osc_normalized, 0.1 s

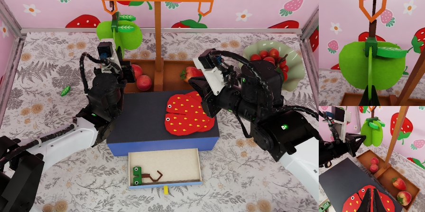R 336 -84 305, 63 65 -43, 72 -69 1, 6. L 474 119 242, 100 -2 -3, -2 -100 9, 3. Camera 5 -6 867, 43 1 -90, 0 -100 -1

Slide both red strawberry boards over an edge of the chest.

[0.000, 0.000, 0.000, 0.000, 0.000, 0.000, 0.90, 0.001, -0.002, 0.002, 0.000, 0.000, 0.000, 1.00]
